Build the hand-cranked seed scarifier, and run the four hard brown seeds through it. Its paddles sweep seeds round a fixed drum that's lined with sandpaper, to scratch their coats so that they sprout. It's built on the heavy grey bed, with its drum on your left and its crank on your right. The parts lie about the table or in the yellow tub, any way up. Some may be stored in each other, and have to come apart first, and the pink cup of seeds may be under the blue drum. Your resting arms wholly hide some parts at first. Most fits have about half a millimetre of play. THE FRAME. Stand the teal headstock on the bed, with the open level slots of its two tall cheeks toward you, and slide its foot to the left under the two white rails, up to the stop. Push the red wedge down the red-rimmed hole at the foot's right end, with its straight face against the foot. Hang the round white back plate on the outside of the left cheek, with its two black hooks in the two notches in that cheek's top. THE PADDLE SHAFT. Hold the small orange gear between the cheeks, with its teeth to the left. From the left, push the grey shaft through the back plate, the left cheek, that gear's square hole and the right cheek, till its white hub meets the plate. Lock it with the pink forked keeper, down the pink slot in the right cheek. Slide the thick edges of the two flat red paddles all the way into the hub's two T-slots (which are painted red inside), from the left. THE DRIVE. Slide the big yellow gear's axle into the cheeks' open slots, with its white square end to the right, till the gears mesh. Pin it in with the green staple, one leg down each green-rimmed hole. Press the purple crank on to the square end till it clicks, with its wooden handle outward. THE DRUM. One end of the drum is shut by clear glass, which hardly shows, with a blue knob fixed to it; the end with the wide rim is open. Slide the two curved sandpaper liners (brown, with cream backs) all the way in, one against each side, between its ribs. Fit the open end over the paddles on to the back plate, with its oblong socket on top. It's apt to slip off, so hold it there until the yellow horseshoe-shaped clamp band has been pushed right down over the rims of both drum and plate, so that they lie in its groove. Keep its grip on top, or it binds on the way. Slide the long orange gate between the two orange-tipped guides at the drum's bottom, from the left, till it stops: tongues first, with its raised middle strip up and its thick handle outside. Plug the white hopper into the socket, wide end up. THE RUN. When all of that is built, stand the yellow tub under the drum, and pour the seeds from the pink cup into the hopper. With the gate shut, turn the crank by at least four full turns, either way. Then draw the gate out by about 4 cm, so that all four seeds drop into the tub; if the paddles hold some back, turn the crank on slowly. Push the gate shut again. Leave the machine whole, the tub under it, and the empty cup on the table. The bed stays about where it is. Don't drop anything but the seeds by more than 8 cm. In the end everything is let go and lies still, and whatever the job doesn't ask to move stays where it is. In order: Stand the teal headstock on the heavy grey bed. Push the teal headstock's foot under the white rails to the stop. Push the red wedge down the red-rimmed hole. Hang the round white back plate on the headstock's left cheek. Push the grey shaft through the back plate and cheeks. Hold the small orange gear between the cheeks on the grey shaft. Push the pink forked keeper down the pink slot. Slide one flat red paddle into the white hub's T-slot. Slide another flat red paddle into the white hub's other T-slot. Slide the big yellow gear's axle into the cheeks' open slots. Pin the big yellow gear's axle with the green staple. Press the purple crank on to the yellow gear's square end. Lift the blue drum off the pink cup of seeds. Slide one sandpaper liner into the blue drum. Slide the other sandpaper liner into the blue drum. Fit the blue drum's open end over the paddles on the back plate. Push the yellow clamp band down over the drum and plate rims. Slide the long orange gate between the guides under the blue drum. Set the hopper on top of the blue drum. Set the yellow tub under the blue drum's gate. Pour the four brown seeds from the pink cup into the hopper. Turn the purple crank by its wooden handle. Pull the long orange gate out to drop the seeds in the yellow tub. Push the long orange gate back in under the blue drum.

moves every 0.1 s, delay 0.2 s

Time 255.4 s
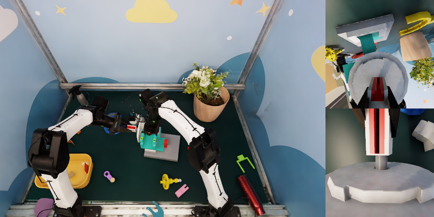C551 R485689365473596503515501599035 L463687368587549499515476596022

L513502501
L514502500
L514502501
L514502501
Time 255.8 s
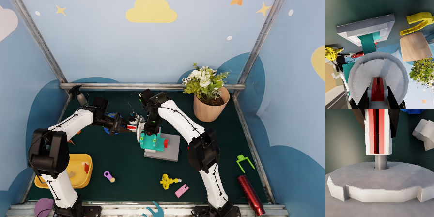C551 R485689365474596503515501599035 L464687368587549498514477596022

L513502501503501500500
L513502501503501500500
L513502501503501500500
L513501501503501500500
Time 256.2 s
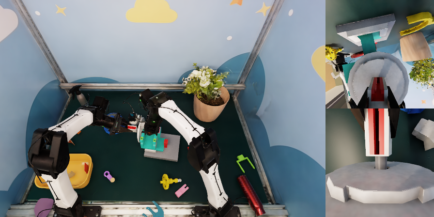C551 R486689365474596504515500599035 L464687368587549499514478596022

L511501501
L506502501
L501501501
L499501501
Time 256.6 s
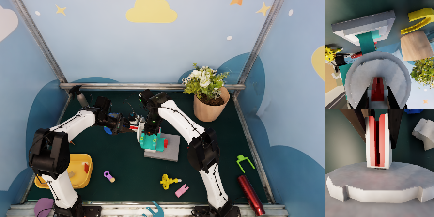C551 R486689365474597504515500599035 L467688368587549498515476596022

L498501502
L498501502
L498501502
L498501502
L498501501
L498501501
L499501501
L499501501
L498501501
L499501501
L499501501
L499501501
hold
L499501501
hold
L497500500500500500514
L496500499499500500510
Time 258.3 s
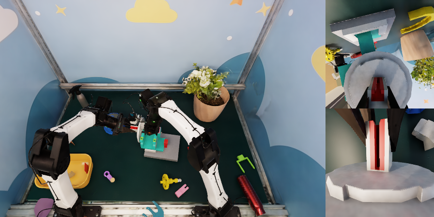C551 R486689365474596504515500599035 L468688368587548499515476596022

L497500498499500500505
L499499498
L499499498
L499499499
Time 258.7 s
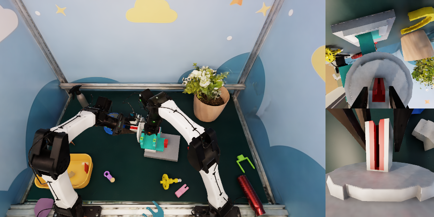C551 R485689365474596504515500599035 L467688367587549498516475596032

L499499499
L499498499
L499498499
hold
L500498500
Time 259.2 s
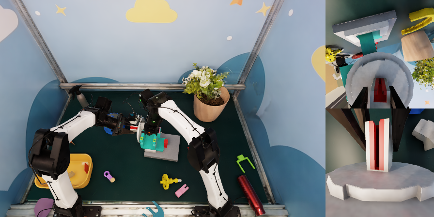C551 R485689365474596504515500599035 L467688367587549498516476596032

L500498501
L500498501
L500498501
L500498500
L501498500
L501498500
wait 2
R500500500500500500514
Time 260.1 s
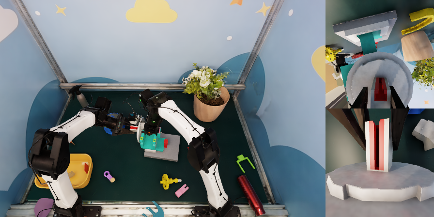C551 R485689365474596504515500599035 L467688367587549498516476596032

R500500500500500500510
R502500500500500499505
R504501499
R504501499
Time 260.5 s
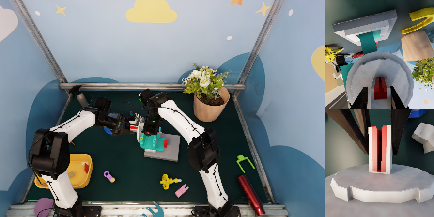C551 R484688365472596503514501599046 L467688367587549498516476596032

R504501499
R504501499
R504501499
R504501499
R504501500
R503501500
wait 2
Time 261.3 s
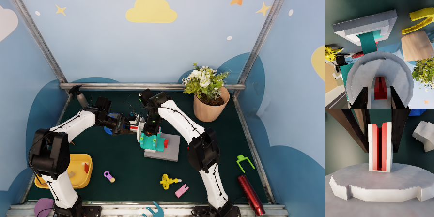C551 R485689365473596503515501599045 L467688367587549498516476596032

hold
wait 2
R500494499503500500500 L487493501
R500489499505500499500 L476488501
R500489499506500499500 L475489501
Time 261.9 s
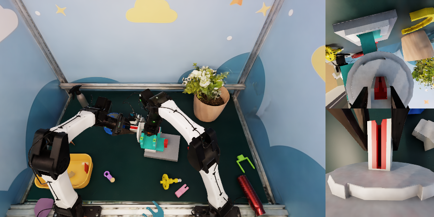C551 R485689365474596504515500599045 L467688367587549498516476596032

R500485499507500500500 L474489498
R499484498509500499500 L476490494497501500500
R499485498509500499500 L483493493497501500500
R498487499508500499500 L490499494496501500500
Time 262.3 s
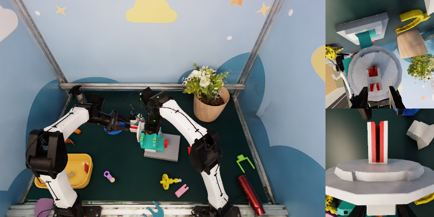C551 R487685365475596509515494599045 L459683369587549501514473595032

R498490501507501499500 L498505492495502500500
R498495502505501499500 L500505493496502500500
R498495501505501500500 L500505496496501500500
R497492501506501500500 L501505497496501500500
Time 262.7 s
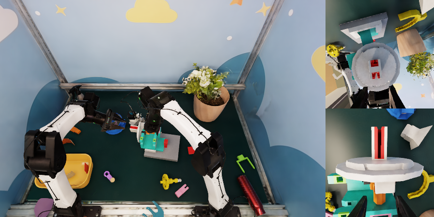C551 R487680365476596516514487598045 L455680369587549501514473595032

R497490500507501501500 L501505498497501500500
R496491500506500501500 L501505499
R496495500504500501500 L500506499
R496499502 L500505500
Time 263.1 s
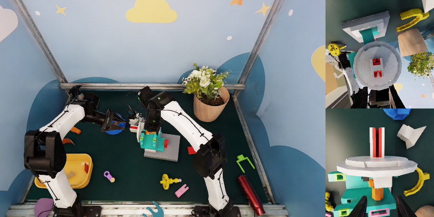C551 R487678365477595521514482597045 L455680368587549500515474595032

R496502501 L500503500
R496502501
R495502501
R496502501
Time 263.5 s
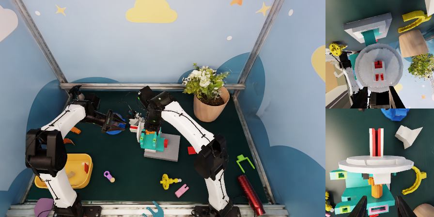C551 R487676365477595523514480597045 L455682368587549498515476596032

R496502500
R497501500
hold
hold
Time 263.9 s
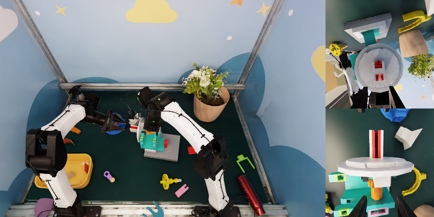C551 R487677365476594523514480597045 L455682368587549498516476596032

hold
hold
R507497488499496498500
R513494477499492497500
R519492465498488495492
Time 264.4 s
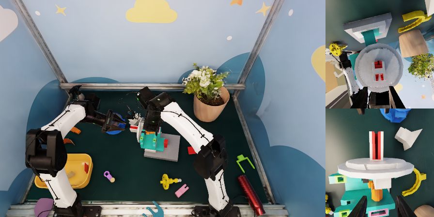C551 R486677365476594523515480597045 L455682368587549498516476596032

R522489459497485494492
R522491459496483494500
R524497457495482493500
R525501455494481492500
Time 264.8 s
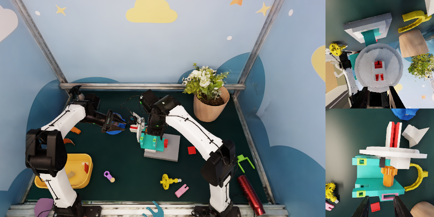C551 R491673356477595522506479598038 L455682368587549498516476596032

R524502453493481493500
R523506454493481493500
R523512454493481494500
R523516455493481494500
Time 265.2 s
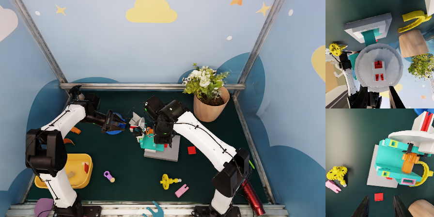C551 R499671344479596516489481598038 L455682368587549498516476596032

R521523458493482494500
R518527462493483495500
R516531465494484496500
R513533468495485497500
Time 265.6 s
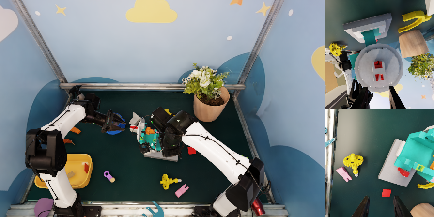C551 R506675330483598509473486595038 L455682368587549498516476596032

R511534471496485498500
R510534472496486499500
R509535474496487499500
R509536473495487499500
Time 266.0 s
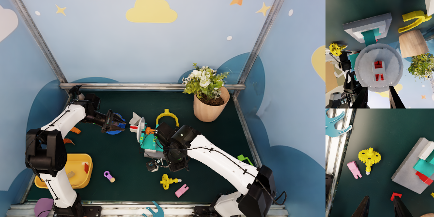C551 R513686320487599504461492592038 L455682368587549498516476596032

R509535473495487498500
R509534474496487498500
R508530476496488499500
R507525480496490499500
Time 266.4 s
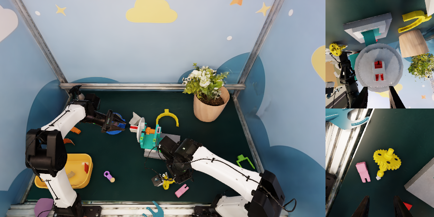C551 R517697312490599500451495587038 L455681368587549498516476596032

R506520483496491499500
R504516486496493499500
R504514487496494499500
R504512487496494499500
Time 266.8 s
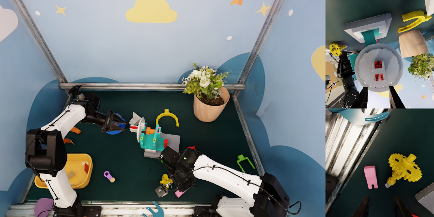C551 R519705307491600498443496582038 L455681368587549498516476596032

R505511487496495499500
R505511488496495499500
R505510488495495498500
R505510488495495498500
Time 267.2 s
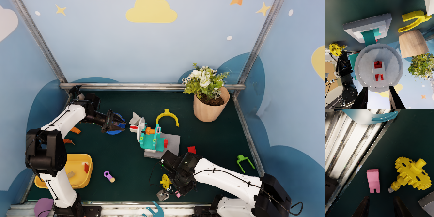C551 R520708305491600498441496581038 L455681368587549498516476596032

R505510488495495498500
R505508489495496498500
R504505491496497498500
R503503492496497498500
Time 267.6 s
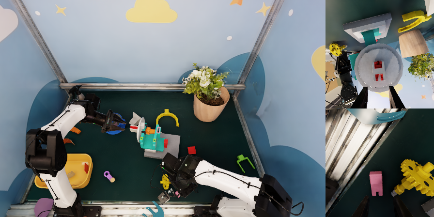C551 R521710303491600497439497579038 L455681368587549498516476596032

R503504492496497498500
R504504493496498498500
R504504493496498498500
R504503494496498498500
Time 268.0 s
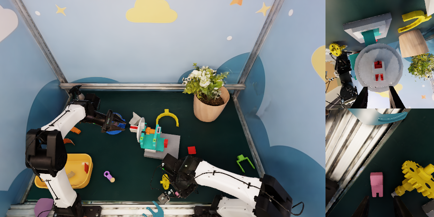C551 R521710303491600497438496579038 L455681368587549498516476596032

R504502495496499498500
R504502496497499498500
R503502497498500498500
R502501499
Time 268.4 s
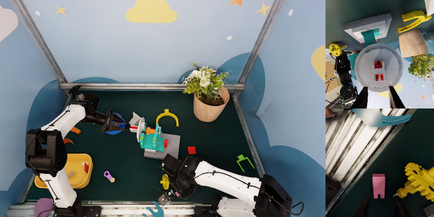C551 R521711302491599495437498578038 L455681368587549498516476596032

R502501500
hold
hold
hold
